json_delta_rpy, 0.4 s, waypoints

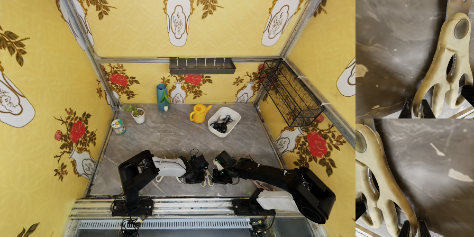R 132 -130 16, -2 37 -93, 1 -93 -37, 8. L 135 -45 16, -1 -39 -92, -2 -92 39, 9. Camera -126 69 888, 63 1 -77, 0 -100 -1

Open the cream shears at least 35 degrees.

{"right": {"position": {"x": 8.6, "y": -9.6, "z": 5.0}, "rotation": {"roll": -0.2, "pitch": 0.2, "yaw": 8.4}, "grip": 0.00}, "left": {"position": {"x": 8.2, "y": 14.2, "z": 6.3}, "rotation": {"roll": 0.1, "pitch": 0.6, "yaw": -9.0}, "grip": 0.00}}
